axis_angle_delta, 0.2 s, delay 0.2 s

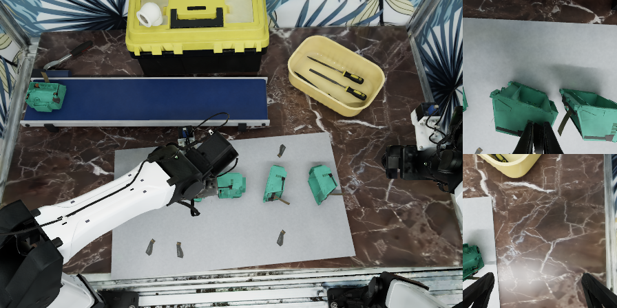R 283 -376 148, 43 -1 -90, -1 -100 1, 92. L 258 83 93, 31 3 -95, 12 -99 1, 13. Camera -4 6 871, 39 -1 -92, -2 -100 0

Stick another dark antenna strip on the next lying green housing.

right rotation: 0.82 -0.40 0.41 0.1
left position: 0.0 0.2 1.3; rotation: -0.56 -0.56 0.61 0.9; gripper: 0.9
